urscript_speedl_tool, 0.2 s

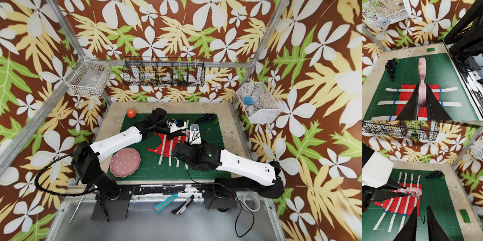R 79 581 322, 4 50 86, 100 -9 1, 20. L 29 631 379, 89 45 5, -2 15 -99, 9. Camera 880, 2 80 60, 100 -2 0

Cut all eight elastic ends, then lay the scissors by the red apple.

speedl(in_tool([-0.033, -0.037, 0.019, -0.03, 0.11, 0.02]), a=5) # right
rq_move(204) # right
speedl(in_tool([-0.020, 0.011, -0.021, -0.15, 0.01, -0.36]), a=5) # left
rq_move(255) # left
